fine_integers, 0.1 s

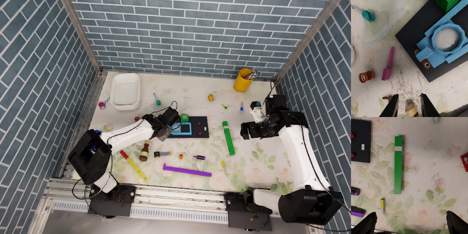R 268 -294 195, 28 6 -96, 21 -98 0, 92. L 299 125 94, 46 9 -89, -51 -79 -34, 31. Camera -107 35 911, 51 2 -86, 7 -100 2
26777,-29376,19456,-30599,-3245,-4535,9160,29888,12513,9369,-26993,8886,-6122,3114

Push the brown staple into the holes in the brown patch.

26777,-29376,19457,-30596,-3241,-4526,9160,29002,14003,9995,-26025,11960,-4359,3172
